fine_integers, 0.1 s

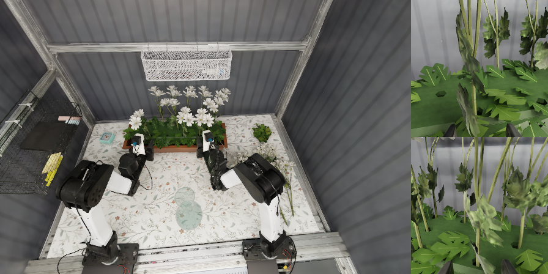R 448 -53 166, 96 29 4, 29 -96 -3, 38. L 446 208 148, 98 -19 -1, -19 -98 0, 38. Camera -123 -39 880, 63 -3 -78, -3 -100 2
44820,-5252,16560,-20146,-2646,-20812,3801,44579,20761,14763,21390,-2021,21096,3800

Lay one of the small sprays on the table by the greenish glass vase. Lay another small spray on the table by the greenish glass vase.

46480,-4592,15775,-20399,-2686,-20469,3870,46322,20685,15440,21072,-1893,21442,3828
